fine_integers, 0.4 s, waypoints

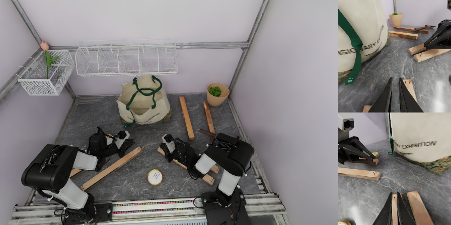R 270 -42 79, 68 66 -32, 68 -73 -5, 11. L 307 124 81, 49 -80 -35, -86 -51 -6, 12. Camera -135 -24 855, 63 -7 -77, -10 -99 2
26959,-4162,7950,-20904,-7866,-14694,1094,30697,12408,8098,19050,-11454,13760,1171

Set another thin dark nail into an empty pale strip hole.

24289,-4376,6685,-24532,-4429,-11499,1222,31627,16517,6778,21174,-14489,9534,1242
